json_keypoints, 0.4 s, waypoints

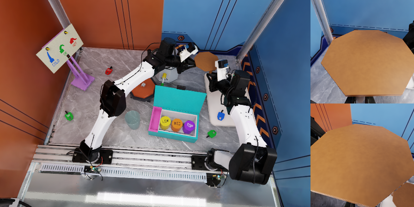R 388 -267 244, 85 38 -37, 41 -91 -1, 13. L 442 -186 256, 17 -94 -29, -98 -18 1, 13. Camera -141 -9 913, 46 1 -89, 6 -100 2
{"right": {"points": [286.3, -312.7, 288.4, 381.5, -251.9, 244.5, 395.0, -282.3, 244.2]}, "left": {"points": [422.2, -73.3, 290.7, 426.2, -189.2, 255.8, 458.3, -183.4, 255.5]}}

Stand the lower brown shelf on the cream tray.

{"right": {"points": [286.4, -313.9, 288.9, 384.4, -259.1, 245.4, 392.5, -277.4, 245.2]}, "left": {"points": [421.9, -73.3, 290.3, 414.3, -191.0, 255.7, 467.6, -181.9, 255.1]}}
